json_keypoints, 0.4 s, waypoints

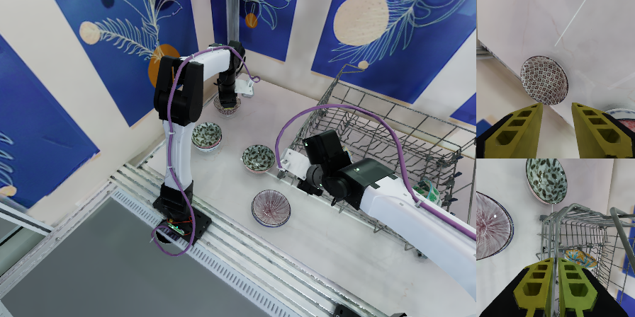R 256 19 169, 50 31 -81, 85 3 53, 5. L 440 420 119, 26 21 -94, -73 -60 -33, 38. Camera -129 6 708, 49 31 -82, 54 -84 0
{"right": {"points": [196.2, -18.3, 266.5, 245.7, 18.8, 162.9, 266.6, 19.5, 176.1]}, "left": {"points": [409.3, 395.7, 232.5, 419.5, 403.1, 109.7, 461.5, 437.7, 128.8]}}

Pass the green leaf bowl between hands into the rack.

{"right": {"points": [227.9, -26.2, 266.8, 289.0, 1.3, 166.8, 305.1, 1.4, 178.7]}, "left": {"points": [409.4, 395.6, 232.3, 419.3, 402.9, 109.5, 461.6, 437.7, 128.7]}}
